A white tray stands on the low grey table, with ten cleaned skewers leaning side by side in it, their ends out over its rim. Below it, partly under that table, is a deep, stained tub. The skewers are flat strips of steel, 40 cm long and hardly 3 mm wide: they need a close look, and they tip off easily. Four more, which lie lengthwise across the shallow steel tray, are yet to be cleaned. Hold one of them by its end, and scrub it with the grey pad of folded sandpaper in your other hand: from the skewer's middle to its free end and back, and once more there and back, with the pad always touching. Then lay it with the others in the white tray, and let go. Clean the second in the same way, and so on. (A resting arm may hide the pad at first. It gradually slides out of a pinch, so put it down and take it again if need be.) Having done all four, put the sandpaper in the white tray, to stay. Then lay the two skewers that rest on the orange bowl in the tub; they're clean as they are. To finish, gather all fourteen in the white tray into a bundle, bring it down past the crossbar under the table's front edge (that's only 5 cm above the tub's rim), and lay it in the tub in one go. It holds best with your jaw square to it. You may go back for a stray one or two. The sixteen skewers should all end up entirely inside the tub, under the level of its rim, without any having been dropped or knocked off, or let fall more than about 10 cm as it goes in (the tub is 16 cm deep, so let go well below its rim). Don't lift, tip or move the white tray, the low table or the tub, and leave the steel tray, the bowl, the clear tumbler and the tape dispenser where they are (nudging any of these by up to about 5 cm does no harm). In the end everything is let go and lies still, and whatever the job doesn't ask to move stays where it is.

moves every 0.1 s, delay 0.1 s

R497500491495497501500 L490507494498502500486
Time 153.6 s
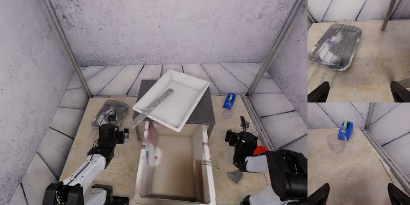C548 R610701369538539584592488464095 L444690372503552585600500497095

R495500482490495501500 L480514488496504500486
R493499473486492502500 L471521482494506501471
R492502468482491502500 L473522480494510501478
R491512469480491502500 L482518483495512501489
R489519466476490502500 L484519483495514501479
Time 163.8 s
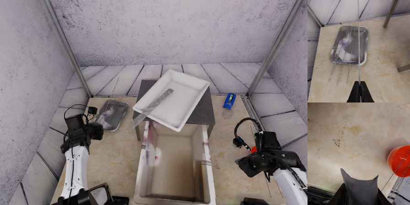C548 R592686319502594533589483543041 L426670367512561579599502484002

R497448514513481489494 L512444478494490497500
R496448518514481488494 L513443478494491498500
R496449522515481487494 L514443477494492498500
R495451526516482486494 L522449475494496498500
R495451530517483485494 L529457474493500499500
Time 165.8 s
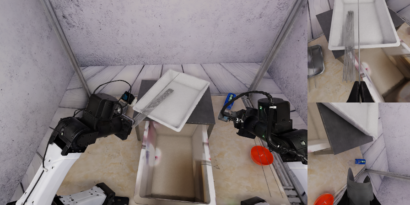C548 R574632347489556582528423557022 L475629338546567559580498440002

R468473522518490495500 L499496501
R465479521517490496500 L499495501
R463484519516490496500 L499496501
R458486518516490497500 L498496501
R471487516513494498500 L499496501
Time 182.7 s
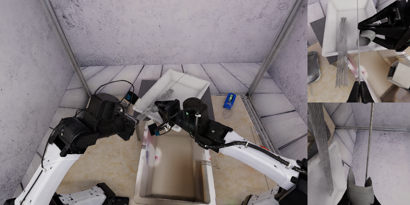C548 R496626359432516572487401510021 L479627337551563558576498435002

R497500497 L485507503498493504500
R498500498 L488507501498495504500
L488507500498495504500
L488507500498495504500
L488507500498495504500
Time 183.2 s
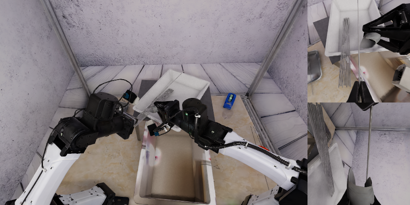C548 R496626358432516571488401511021 L478626338550563559577498436002

L488507500498495504500
L489507499498496503500
L492506498498497503500
L495504498498498502500
L497503499
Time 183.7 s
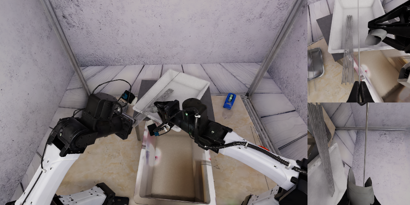C548 R496626358432516571488401512021 L476627338547565560579499439002

L500502499
hold
hold
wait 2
R510500501 L504508504497498501500
R521500501 L506516508494497504500
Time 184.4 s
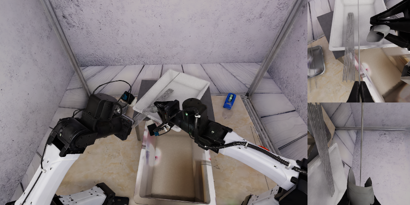C548 R496626358432516571488401511021 L475628338545566560580499440002

R519499500 L509526512491495506500
R514492500 L509532512489495507500
R505491498 L508532511489495507500
R501495498 L504527507492495506500
R502496498 L502520502495497504500
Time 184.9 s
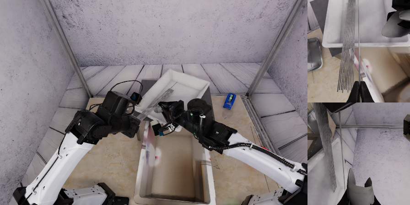C548 R500627358433517572489401512021 L478638343537576554583499445002

R502495498 L500516500497498502500
R502496499 L500514501
R502496499 L501511501
R502497500 L501507502501499500500
R501498500 L501504502
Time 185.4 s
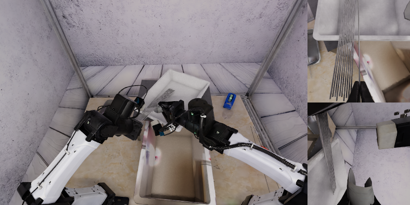C548 R500626358432516571489401512021 L478645343532581550584499447002

L501505501501500499500
L502505501
L502504500
L501503500
L501502499
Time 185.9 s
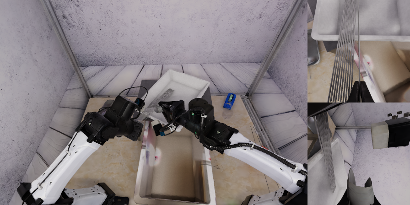C548 R500626358432516571488401511021 L478647343532580551585499447002

L500501499
R500498500 L500501499
R500498500 L500501499
R500498500 L501501498
L501501498
hold
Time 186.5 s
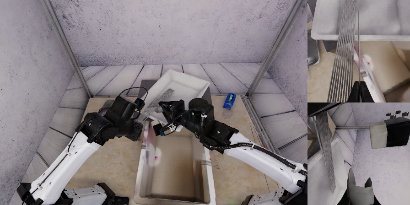C548 R500626358432516571488401511021 L478647343532580551585499447002

hold
hold
L501500500500500500514
L501500500500500500509
hold
hold
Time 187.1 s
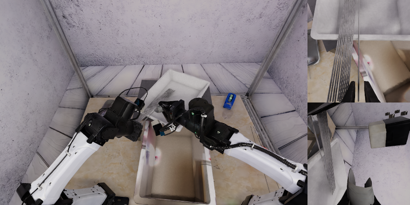C548 R500626358432516571488401511021 L478647343532580551585499447012

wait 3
L499497499501500499500
L498494497
L496489493503500498500
L494484490504500498500
L487473484506499497500
L479464480508497496500
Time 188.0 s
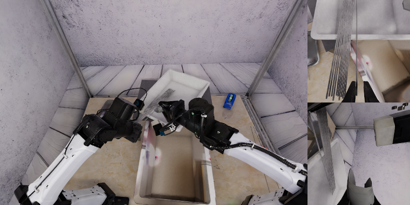C548 R500626358432516571488401511021 L478645341535578552584498446012

L466467486508490497500
L455477493506484499500
L457490500502483501500
L455497505501480502504
L454497506501480502500
